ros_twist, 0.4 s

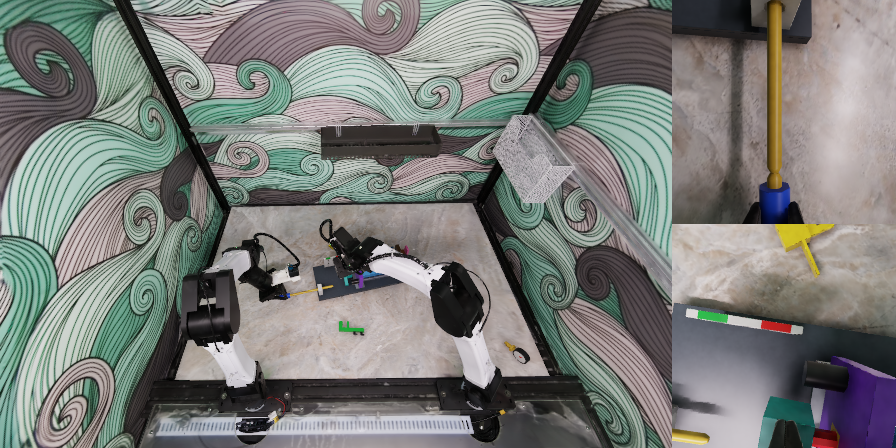R 373 42 89, 40 16 -90, 37 -93 0, 0. L 290 255 45, -5 -49 -87, -96 -22 18, 16. Camera -114 61 905, 64 1 -77, -1 -100 -2

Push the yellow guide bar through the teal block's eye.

right_twist: {linear: {x: 0.000, y: 0.000, z: 0.000}, angular: {x: 0.00, y: 0.00, z: 0.00}}
right_gripper: {position: 0.000}
left_twist: {linear: {x: 0.006, y: -0.026, z: 0.000}, angular: {x: 0.00, y: 0.00, z: 0.00}}
left_gripper: {position: 0.000}
